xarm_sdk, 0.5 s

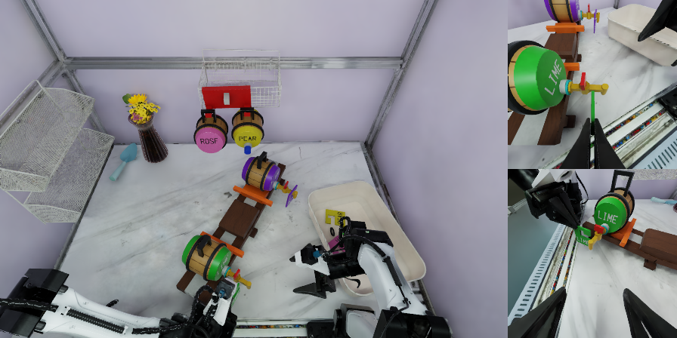R 125 -172 137, 0 87 -50, 100 0 -1, 74. L 64 7 121, 71 -37 -59, -47 -88 -1, 5. Camera -126 -55 884, 64 -1 -77, -2 -100 0
right.set_servo_cartesian([125.4, -171.7, 137.1, -179.4, -59.9, 89.6])
right.set_gripper_position(657)
left.set_servo_cartesian([64.5, 7.3, 120.6, -179.2, -53.7, -28.7])
left.set_gripper_position(40)

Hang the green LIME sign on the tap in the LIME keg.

right.set_gripper_position(665)
left.set_servo_cartesian([69.9, 0.7, 125.7, -179.9, -53.6, -29.0])
left.set_gripper_position(0)
